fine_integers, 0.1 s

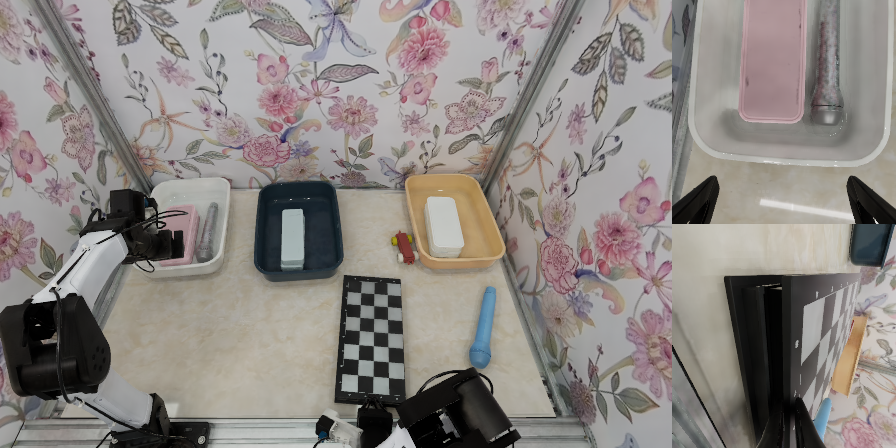R 68 -144 40, 86 -5 -51, 51 -4 86, 9. L 395 369 151, 47 8 -88, 16 -99 0, 92. Camera -138 -58 888, 64 -1 -77, -1 -100 1
6785,-14359,3994,16414,15341,8822,870,39467,36895,15119,-29941,-2384,-7647,9238

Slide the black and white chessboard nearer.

6186,-14513,3920,16579,15388,8407,0,39471,36894,15146,-29940,-2385,-7650,9360
